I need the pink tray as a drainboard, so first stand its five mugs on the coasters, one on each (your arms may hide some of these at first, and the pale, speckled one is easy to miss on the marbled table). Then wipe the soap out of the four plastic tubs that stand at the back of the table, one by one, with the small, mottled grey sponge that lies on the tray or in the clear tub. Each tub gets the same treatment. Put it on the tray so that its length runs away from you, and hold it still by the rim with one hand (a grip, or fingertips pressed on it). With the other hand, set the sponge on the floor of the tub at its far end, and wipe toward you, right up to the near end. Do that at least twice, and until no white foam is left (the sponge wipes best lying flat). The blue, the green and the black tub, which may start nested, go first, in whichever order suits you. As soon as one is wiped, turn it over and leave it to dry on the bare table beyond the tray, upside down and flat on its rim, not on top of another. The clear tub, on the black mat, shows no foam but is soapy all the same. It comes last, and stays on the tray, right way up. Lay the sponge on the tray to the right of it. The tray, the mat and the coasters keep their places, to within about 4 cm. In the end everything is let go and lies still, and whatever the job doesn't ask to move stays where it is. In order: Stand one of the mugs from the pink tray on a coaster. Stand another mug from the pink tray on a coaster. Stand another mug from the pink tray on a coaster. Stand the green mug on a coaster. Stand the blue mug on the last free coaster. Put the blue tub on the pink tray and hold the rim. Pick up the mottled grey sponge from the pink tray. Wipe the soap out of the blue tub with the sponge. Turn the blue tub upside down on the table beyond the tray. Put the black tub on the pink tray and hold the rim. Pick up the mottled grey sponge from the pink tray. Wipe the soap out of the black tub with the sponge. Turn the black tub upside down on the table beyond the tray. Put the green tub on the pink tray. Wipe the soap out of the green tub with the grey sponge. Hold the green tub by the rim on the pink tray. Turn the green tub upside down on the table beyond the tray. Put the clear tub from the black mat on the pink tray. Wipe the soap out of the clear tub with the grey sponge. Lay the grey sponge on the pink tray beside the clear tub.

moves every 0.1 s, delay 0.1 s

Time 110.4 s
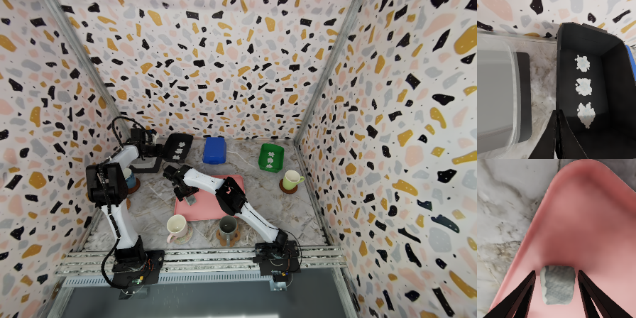C550 R443721365491599513580500559062 L400695422524574562596474494004

L499507501
L499507501
L499507501
L499507501
L499507500
L499505500
hold
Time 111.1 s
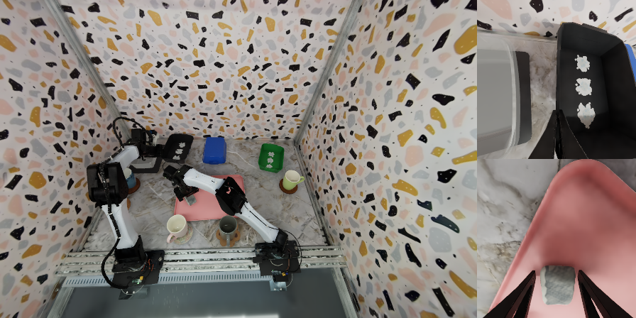C550 R443721365491599513580500559062 L400696423524575562596474494004

hold
hold
hold
R500499500500500500471
R500499499500500500471
R500499499500500500485
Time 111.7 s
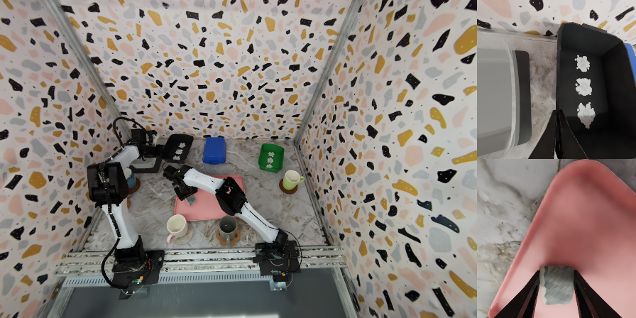C550 R443721365491599513580500559045 L400697423524575562596474494004

R500500499500500500493
R500500499500500500493
R500500499500500500493
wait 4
R501489500
R501479500
R511464501500502500490
R521455502500505500490
